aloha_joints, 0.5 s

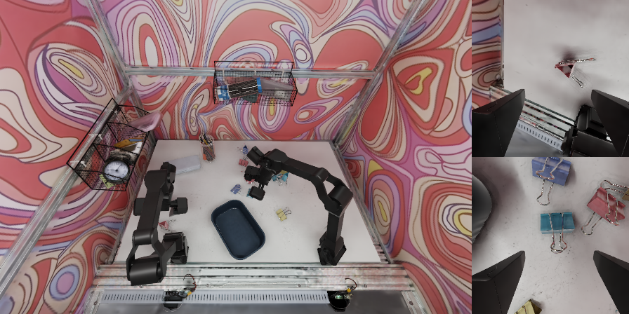R joints 43 109 87 -59 -4 -25, 281 -30 82, 7 15 -99, 93 -37 1, 71. L joints 7 59 53 -87 -20 -7, 112 377 139, -9 33 -94, 21 -92 -34, 69. Camera -206 81 883, 64 0 -76, 1 -100 1
[0.116, 1.036, 0.927, -1.524, -0.346, -0.128, 0.80, 0.746, 1.907, 1.521, -1.031, -0.064, -0.444, 0.83]

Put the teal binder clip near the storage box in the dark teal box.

[0.116, 1.037, 0.927, -1.524, -0.346, -0.128, 0.82, 0.750, 1.910, 1.521, -1.025, -0.064, -0.448, 0.81]
